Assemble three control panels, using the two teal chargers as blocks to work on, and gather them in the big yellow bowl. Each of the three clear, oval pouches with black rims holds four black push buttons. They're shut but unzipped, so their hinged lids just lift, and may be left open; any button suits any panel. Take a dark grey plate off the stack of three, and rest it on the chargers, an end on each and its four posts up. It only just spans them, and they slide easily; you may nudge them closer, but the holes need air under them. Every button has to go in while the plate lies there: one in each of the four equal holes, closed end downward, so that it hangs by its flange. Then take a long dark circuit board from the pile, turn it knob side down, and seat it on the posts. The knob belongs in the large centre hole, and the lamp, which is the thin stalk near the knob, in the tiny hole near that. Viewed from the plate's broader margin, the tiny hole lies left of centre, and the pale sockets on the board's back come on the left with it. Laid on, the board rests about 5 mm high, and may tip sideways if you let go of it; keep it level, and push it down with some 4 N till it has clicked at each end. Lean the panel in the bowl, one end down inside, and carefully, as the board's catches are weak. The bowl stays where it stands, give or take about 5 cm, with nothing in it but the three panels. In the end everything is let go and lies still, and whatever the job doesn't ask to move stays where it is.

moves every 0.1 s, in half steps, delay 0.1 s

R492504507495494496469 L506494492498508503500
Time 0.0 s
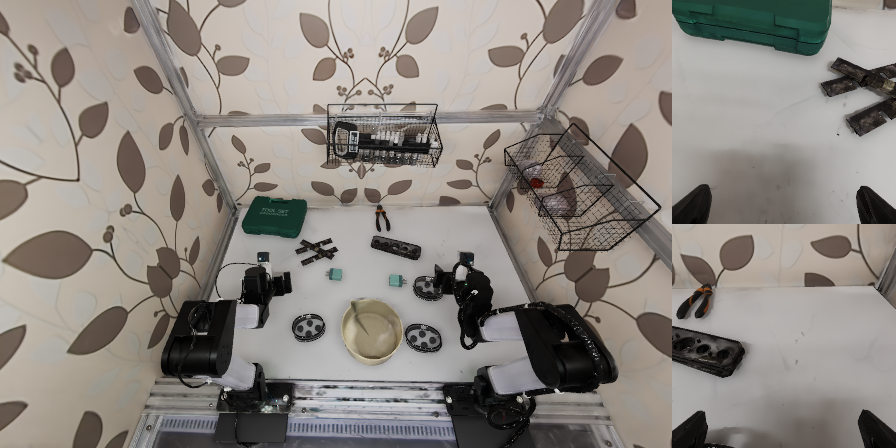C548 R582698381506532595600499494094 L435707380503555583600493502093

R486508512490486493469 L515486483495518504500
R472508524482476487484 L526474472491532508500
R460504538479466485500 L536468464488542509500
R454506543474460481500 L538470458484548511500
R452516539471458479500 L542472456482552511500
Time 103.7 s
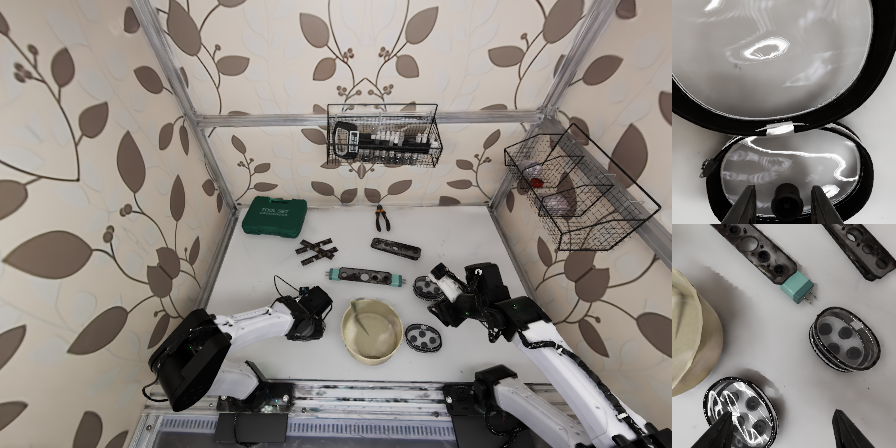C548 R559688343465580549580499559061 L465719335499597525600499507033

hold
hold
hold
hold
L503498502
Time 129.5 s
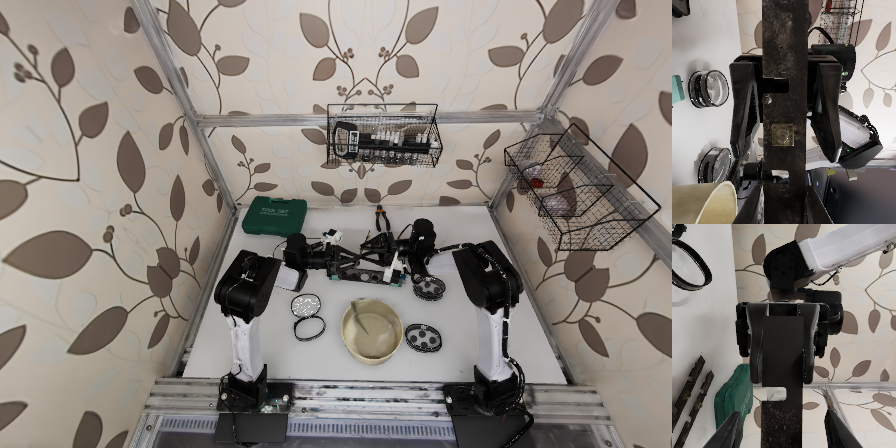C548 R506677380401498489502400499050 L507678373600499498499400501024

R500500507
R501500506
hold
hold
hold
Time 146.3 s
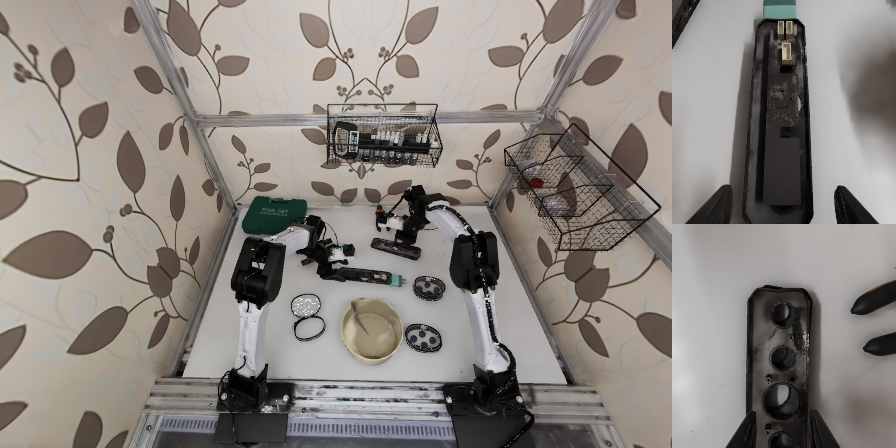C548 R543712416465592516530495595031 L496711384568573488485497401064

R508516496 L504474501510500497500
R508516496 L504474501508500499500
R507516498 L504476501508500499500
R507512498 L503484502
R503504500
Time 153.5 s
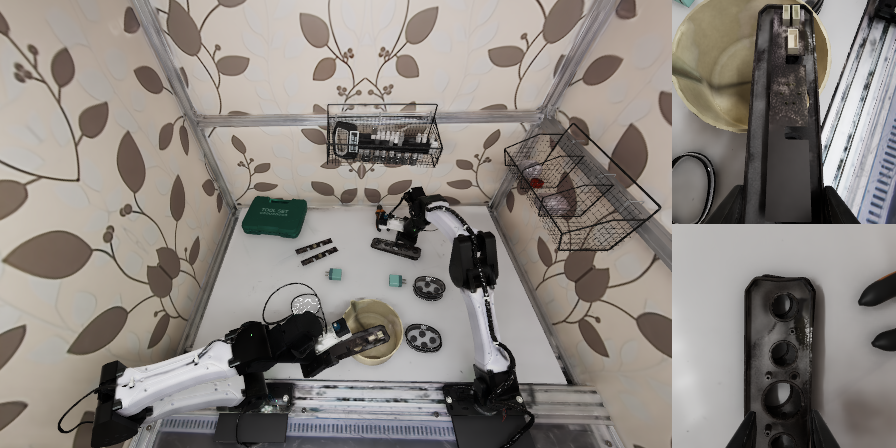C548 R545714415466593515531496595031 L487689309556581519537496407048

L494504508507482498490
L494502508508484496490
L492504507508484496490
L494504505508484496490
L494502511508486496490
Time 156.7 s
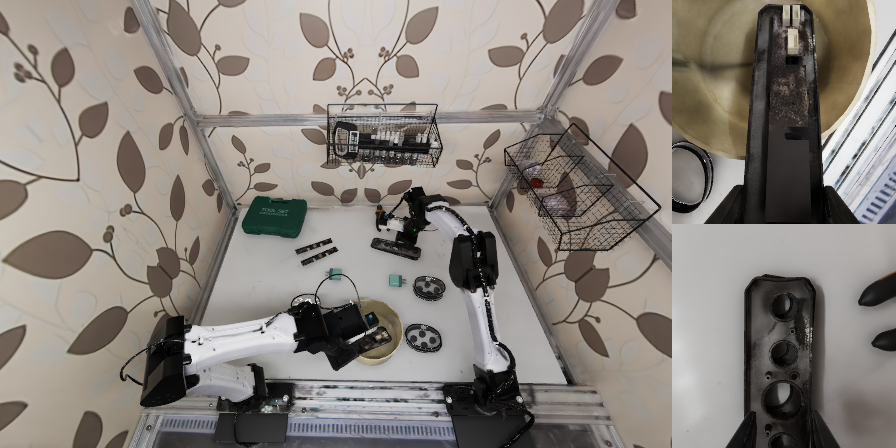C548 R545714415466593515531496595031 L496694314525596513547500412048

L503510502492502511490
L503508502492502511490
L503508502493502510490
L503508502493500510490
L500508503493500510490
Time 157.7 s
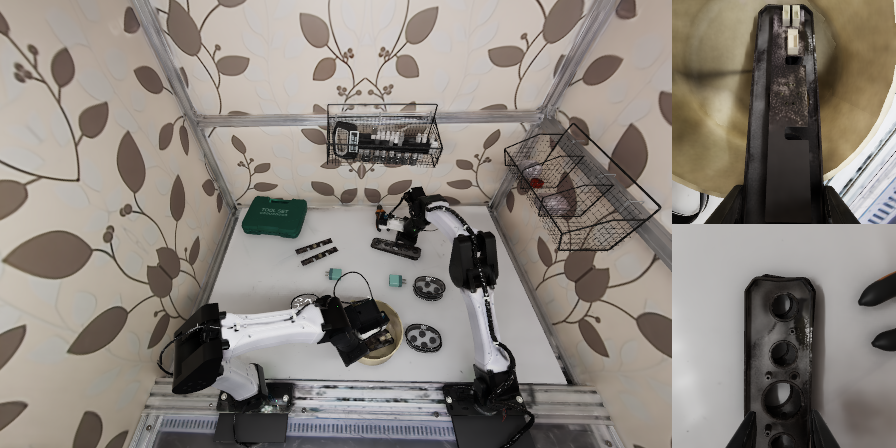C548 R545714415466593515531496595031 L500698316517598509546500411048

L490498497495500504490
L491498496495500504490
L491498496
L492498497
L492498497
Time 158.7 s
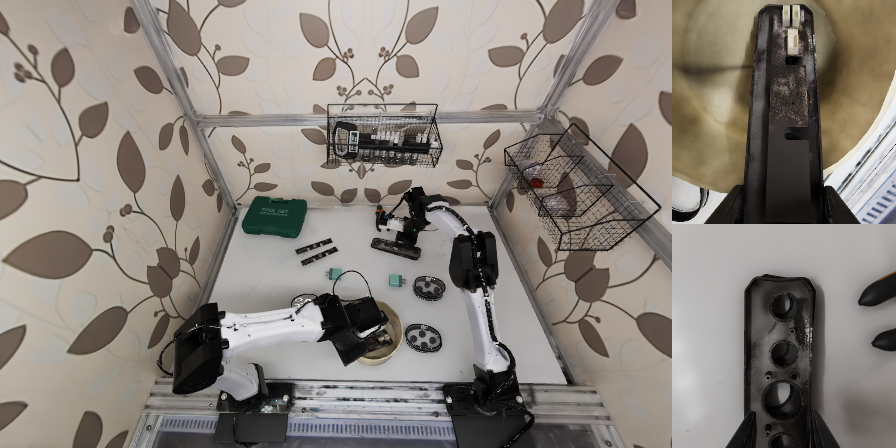C548 R545714415466593515531496595031 L499698316516598507546499411048

R500500500500500500532 L498502499502500501515
R500498500500500500517 L500500500500500500511
hold
hold
hold
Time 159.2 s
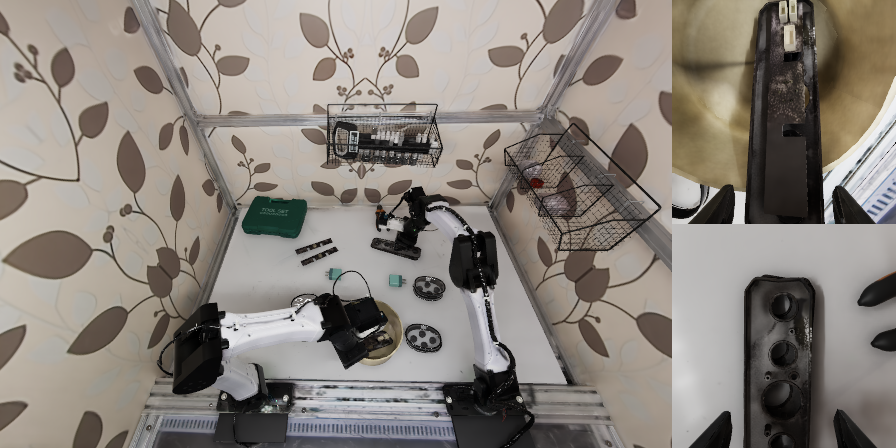C548 R545714415466593515531496595062 L499698315515599507546499411062

L497478498
R500500497 L491454496
L480430510504500495500
L468418523507500490500
L460424528508500489500
L446452540509498487500
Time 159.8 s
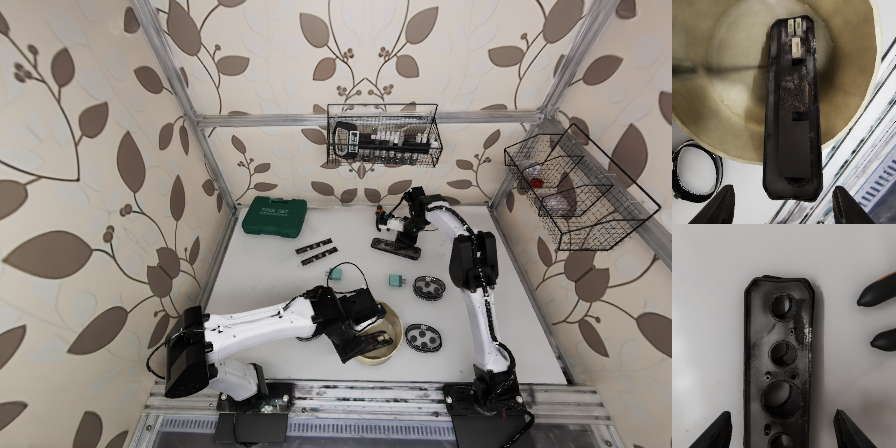C548 R545714415466593515531496595062 L497688318519598509547499412062

L439476549509500487500
L434494559511498486500
L436504557512502484500
L443506557513504482500
L449506559514506478500
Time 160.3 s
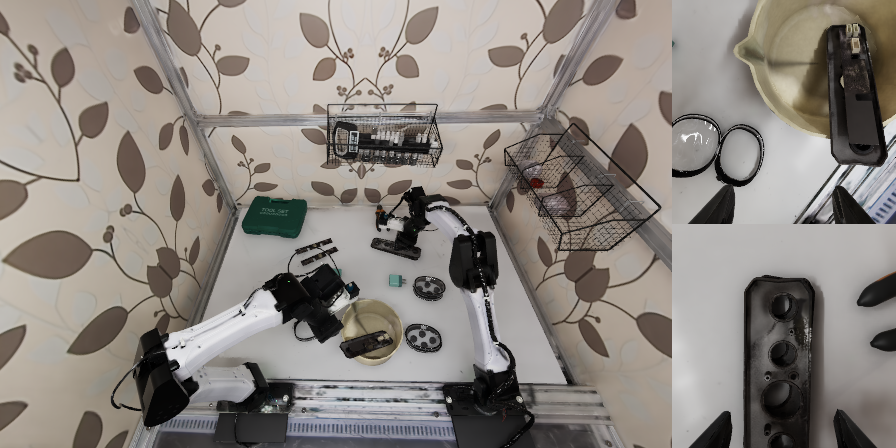C548 R545714415466593515531496595062 L483684329526595516553500415062

L472502541512508484500
L475502541513510482500
L471502546514508481500
L454506558514504478500
L469502542513506482500
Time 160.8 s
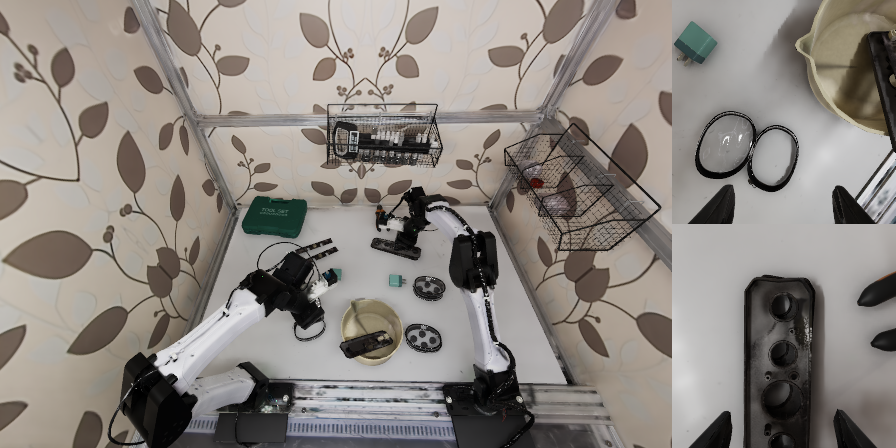C548 R545714415466593515531496595062 L473685339534591522556499417062

L475498541514510481500
L474498543514510481500
L463498550515504479500
L471502543515506483500
L483504533512508484500
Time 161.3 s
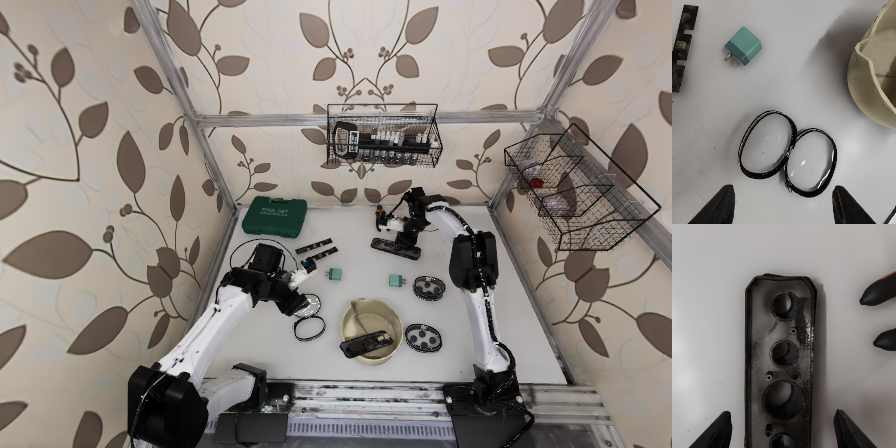C548 R545714415466593514531497595062 L463685349541586530560499420062

L487504528509508487500
L489504524508506489500
L491504518508506489500
L494502515507504490500
L495502514507504490500
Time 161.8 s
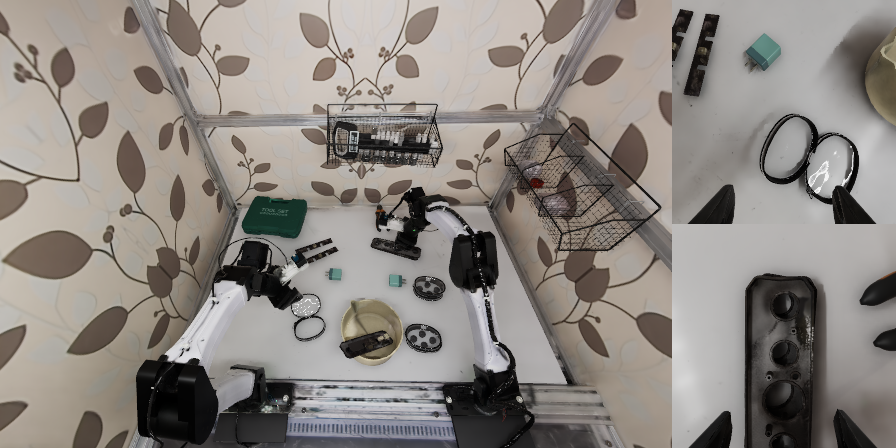C548 R545714415466593514531497595062 L458686354545583533560499420062

L496504512504504491500
L495504514504502491500
L495504514504502491500
L498500509505502494500
L504500505505504494500
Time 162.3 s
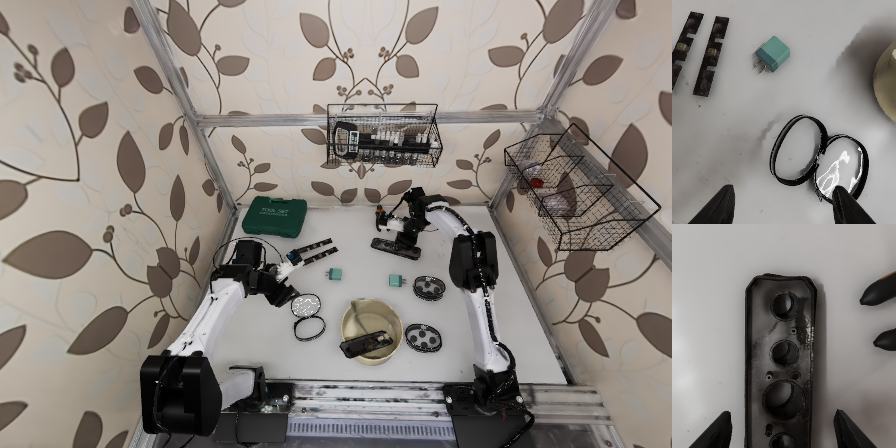C548 R545714415466593514531497595062 L456686357547582534561498421062

L506498502504504495500
L506498502504504495500
L506500502504502495500
L506500502504502495500
L505500504
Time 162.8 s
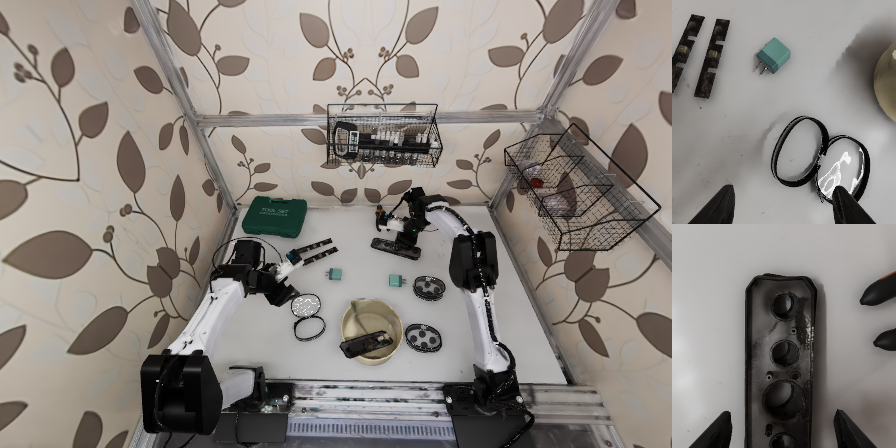C548 R545714415466593514531497595062 L456686357548581534560499420062

hold
hold
hold
hold
hold
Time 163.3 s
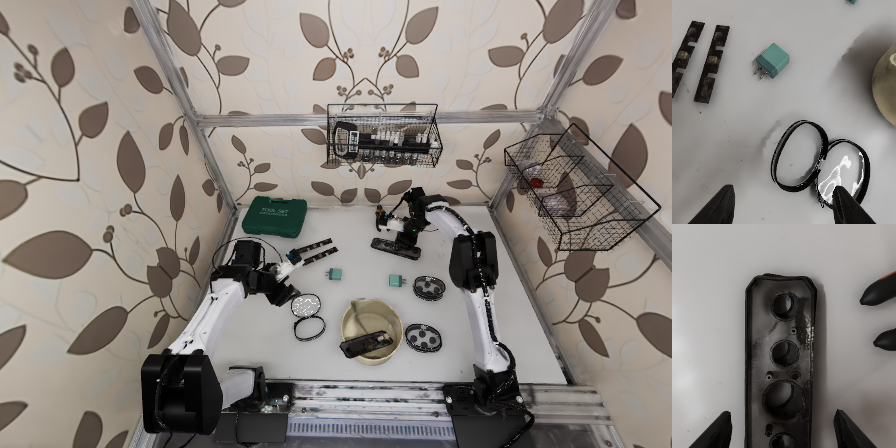C548 R545714415466593514531497595062 L456686357549580535559498420062

hold
R498508499
R497516498
R496518499498500499500
R496512505
R497512508
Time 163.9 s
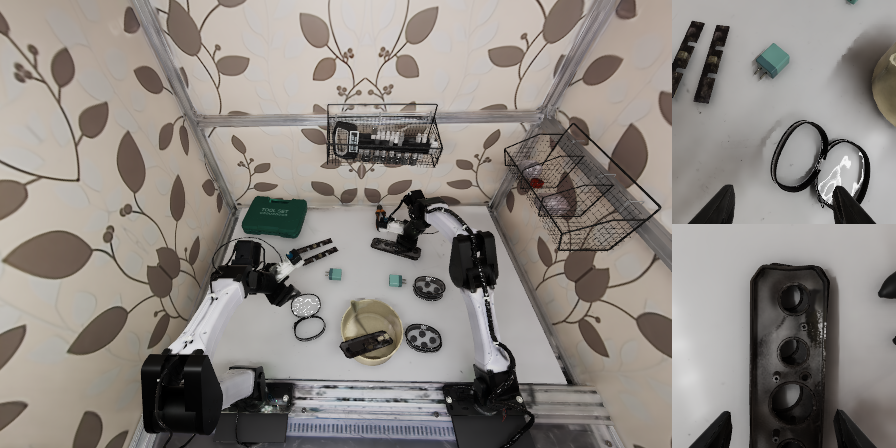C548 R545717414467593512531499595062 L456686357549580535559498420062

R497518508
R496524505500502500500
R496522502
R498518503
R496516502
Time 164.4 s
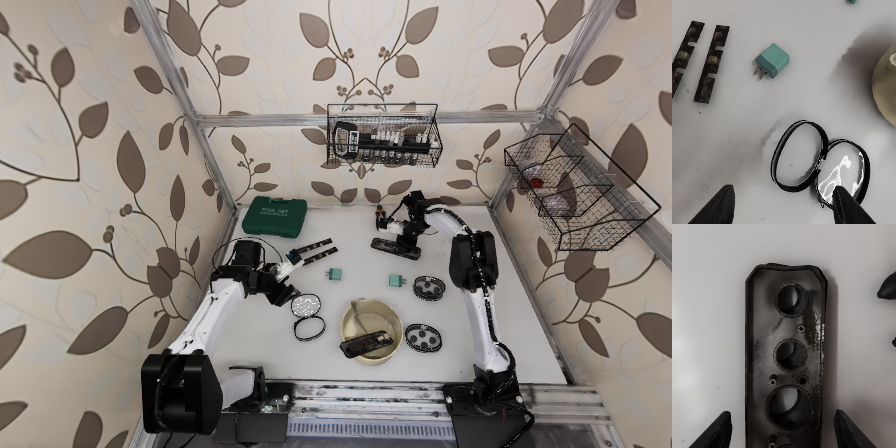C548 R545718414466593513531498595062 L456686357549580535559498420062

R497516500
R497518500
R497518500
R497516500
R498516499
R500516497
R500516497
R498510499
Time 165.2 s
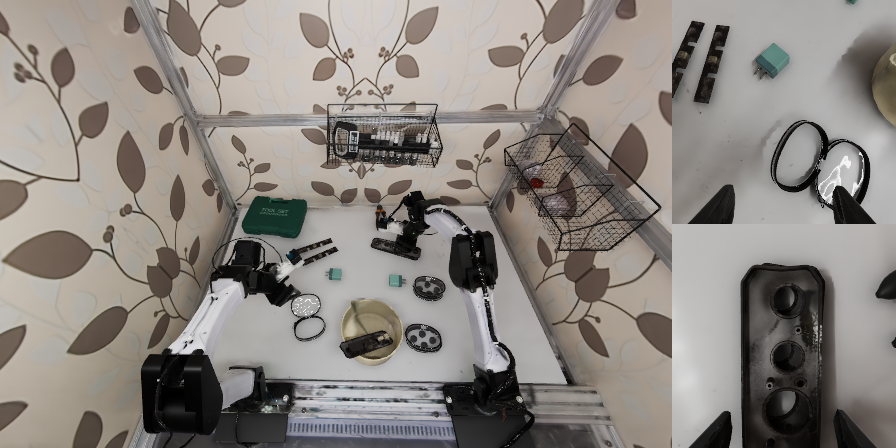C548 R545719415466593513532498595062 L456686357549580535559498420062

R498506499
hold
hold
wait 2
R502498501500500500494
R502498501500500500494
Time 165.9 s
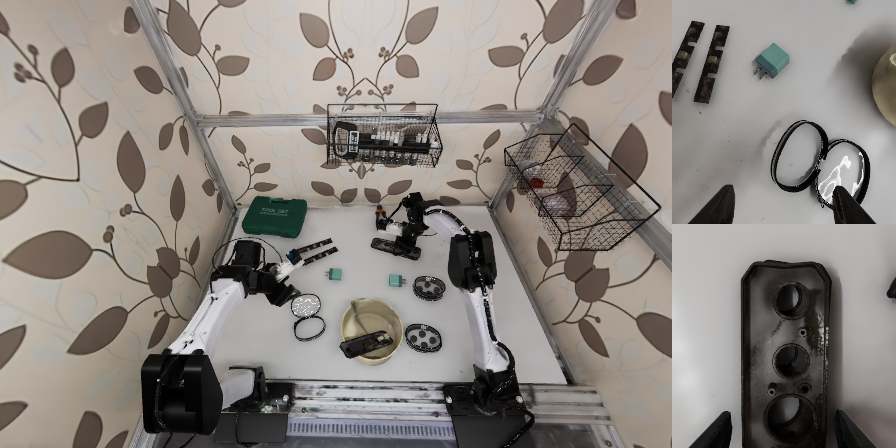C548 R544720414466593512532499595061 L456686357549580535559498420062

R502498501501500498488
R500498503501500498488
R500498503501500498488
R500498503501500498490
R500498503500500500494
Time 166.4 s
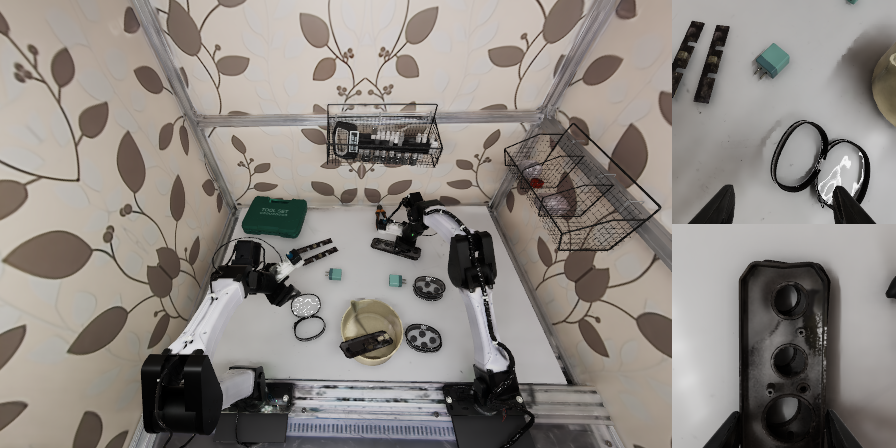C548 R544720414467593513532498595050 L456686357549580535559498420062

R500496503500500500494
R500498500500500500494
R500498497500500500504
hold
hold
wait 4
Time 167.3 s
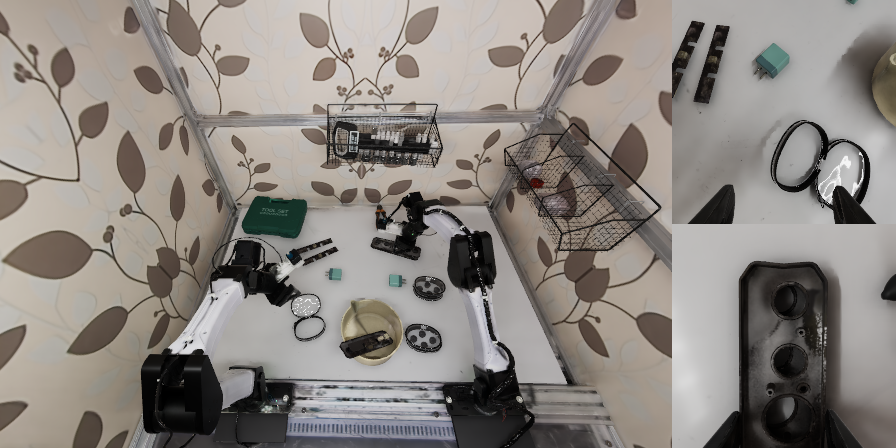C548 R544720415467593513532498595050 L456686357549580535559498420062

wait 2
R500472497504500501500
R500448497506500502500
R479422477506498502500
R457398464509494502500
R438408449509492502500
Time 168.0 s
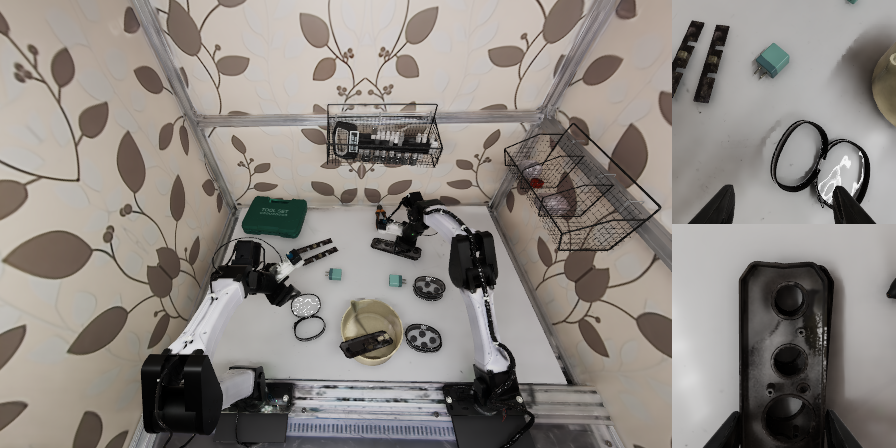C548 R543716411467594512531498595050 L456686357549580535559498420062

R432430445509490504500
R439460448506492502500
R446480452505494504500
R444480458506494502500
R442474460509494504500
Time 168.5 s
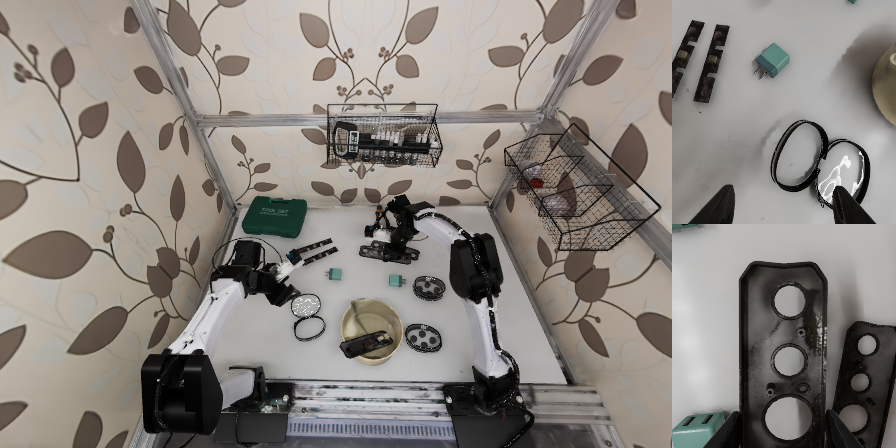C548 R530710398466594508523500597050 L456686357549580535559498420062

R437470461511494506500
R441470466511494506500
R447474474511496506500
R459476485511498506500
R472486491509500504500
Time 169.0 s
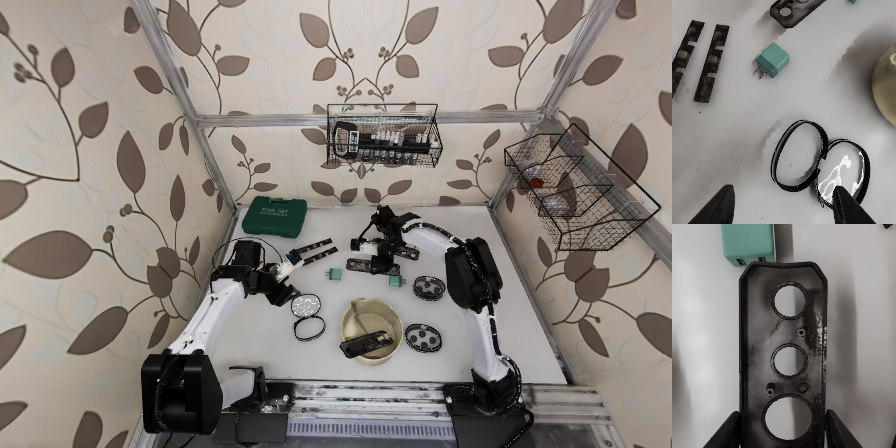C548 R519711386466594505517500599050 L456686357549580535559498420062

R478488499509500504500
R482490501509500504500
R483490503509500504500
R484486505511500506500
R484484508511498506500
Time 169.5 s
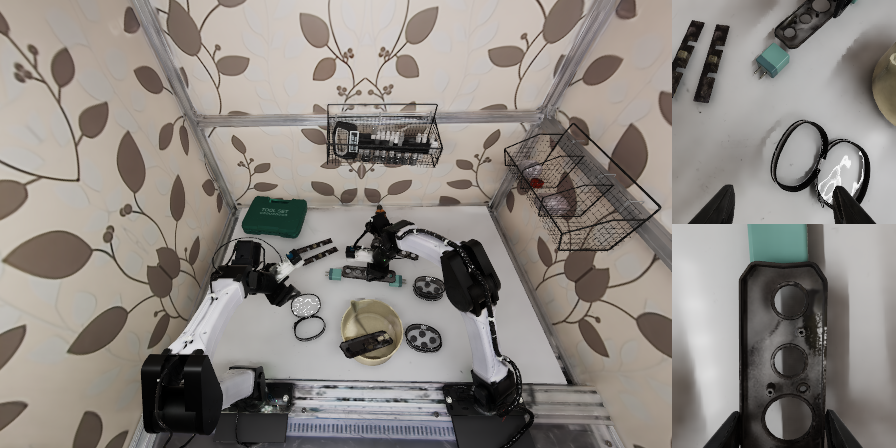C548 R515715382466594504515501599050 L456686357549580535559498420062

R486482509511498506500
R486480509511498506500
R486482509509500504500
R487478511509500504500
R490476510509500504500
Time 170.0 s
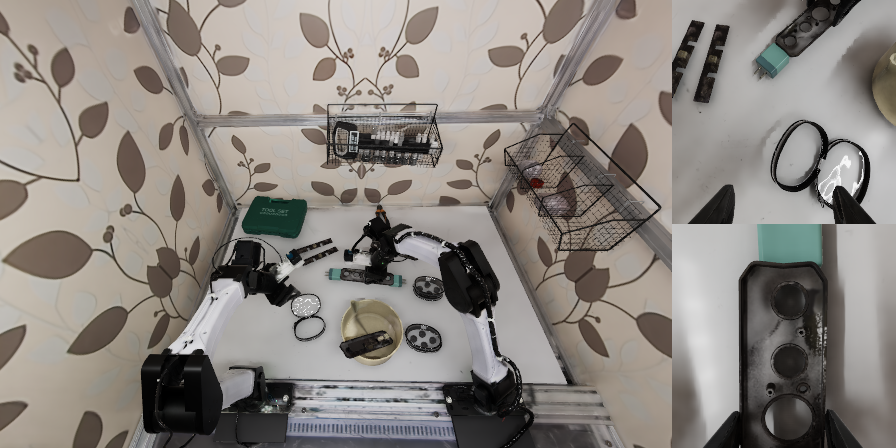C548 R514716381466594505515500599050 L456686357549580535559498420062

R493478512508500503500
R494478511506500505500
R494476511506500505500
R496476512506500505500
R496478512506500505500
R494480511505500504500
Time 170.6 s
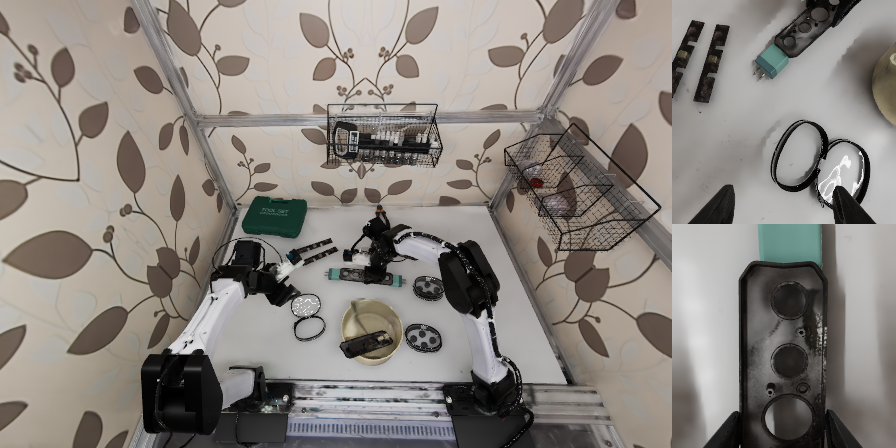C548 R513716381465594506514499599050 L456686357549580535559498420062

R496486509
R497492508
R498494506
R499496504
hold
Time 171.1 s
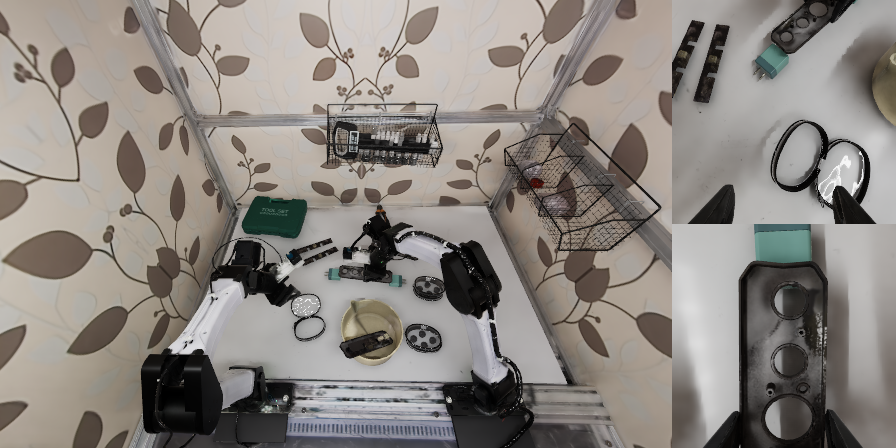C548 R512714382464593508514497599050 L456686357549580535559498420062

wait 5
R500508497
R498514499501500498500
R498520499
R500526500501500496500
R501528498
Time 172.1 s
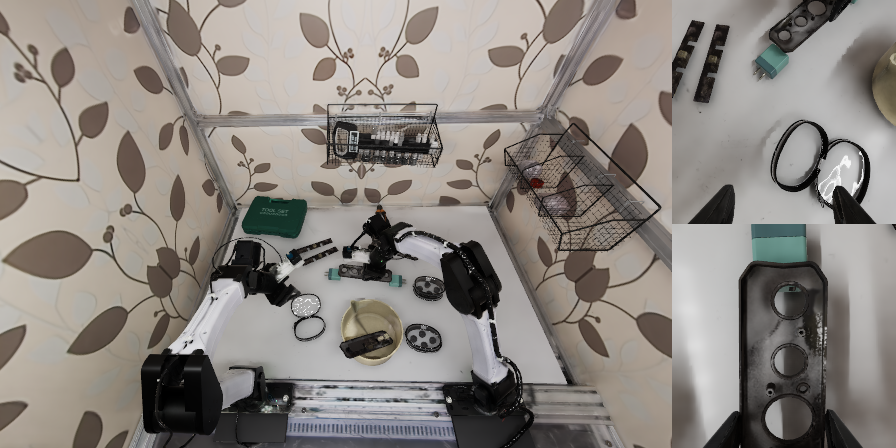C548 R512713383463593509514496599050 L456686357549580535559498420062

R502528497
R502528494
R502528494
R502528494
R502528494
R505528494
R505526494
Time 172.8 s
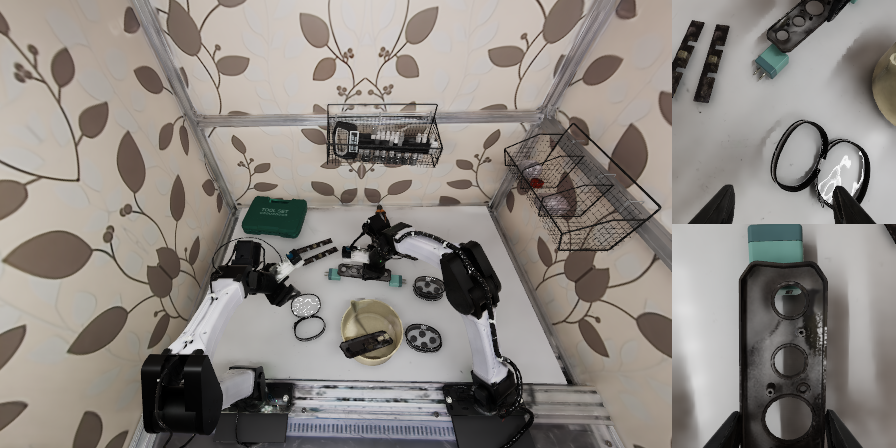C548 R512713383464593510514495599050 L456686357549580535559498420062

R505522494
R502512497
hold
hold
hold
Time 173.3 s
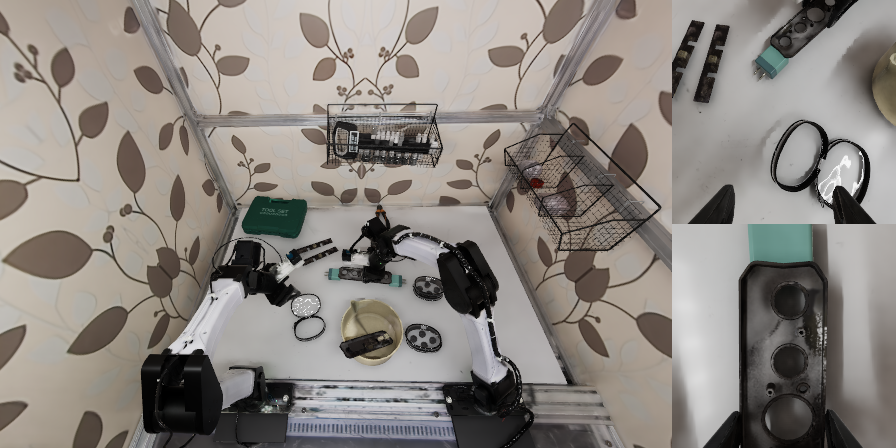C548 R512717382466594508514496599050 L456686357549580535559498420062

R500500500500500500514
R500500500500500500510
R500500500500500500506
hold
hold
